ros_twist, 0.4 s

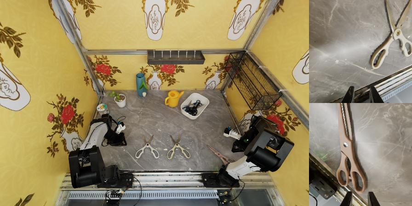R 155 -419 85, -19 27 -94, 58 -74 -33, 19. L 187 272 100, -5 -41 -91, -10 -90 41, 19. Camera -126 69 888, 63 1 -77, 0 -100 -1

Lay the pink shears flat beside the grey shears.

right_twist: {linear: {x: -0.033, y: -0.073, z: -0.001}, angular: {x: 0.00, y: 0.02, z: 0.06}}
right_gripper: {position: 0.018}
left_twist: {linear: {x: -0.020, y: 0.115, z: 0.005}, angular: {x: 0.00, y: 0.01, z: 0.13}}
left_gripper: {position: 0.018}
